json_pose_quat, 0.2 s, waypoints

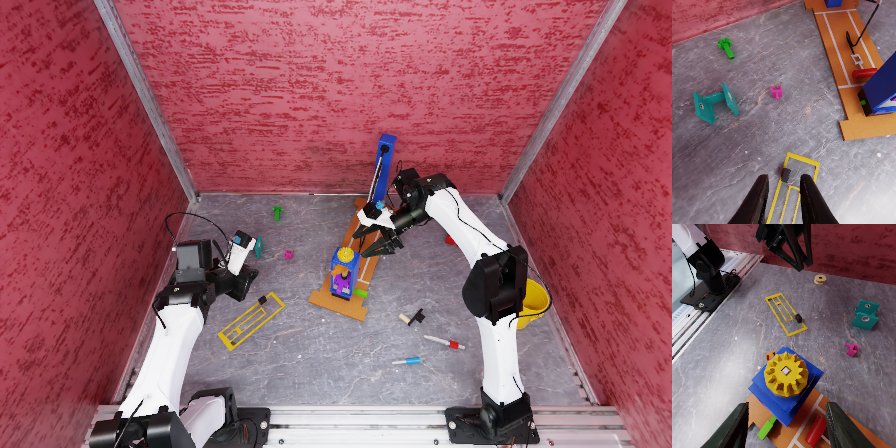R 362 -13 223, -26 82 -51, 95 31 1, 53. L 307 269 182, 66 -36 -66, -48 -88 0, 22. Camera -127 61 893, 64 -1 -77, 0 -100 1
{"right": {"position": [0.362, -0.013, 0.223], "rotation": [0.399, -0.509, -0.704, -0.294], "gripper": 0.053}, "left": {"position": [0.307, 0.269, 0.182], "rotation": [0.102, 0.883, -0.227, 0.398], "gripper": 0.022}}

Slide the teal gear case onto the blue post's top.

{"right": {"position": [0.362, -0.012, 0.226], "rotation": [0.402, -0.507, -0.702, -0.297]}, "left": {"rotation": [0.103, 0.883, -0.227, 0.398]}}
